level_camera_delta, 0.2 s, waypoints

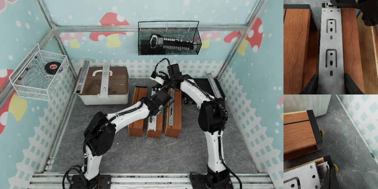R 109 737 661, -55 72 42, 44 -18 88, 0. L 79 739 503, 8 78 62, 99 0 -12, 41. Camera 873, 1 78 63, 100 -1 0

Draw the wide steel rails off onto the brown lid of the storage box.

R505526486490500494500 L498499490497499500459
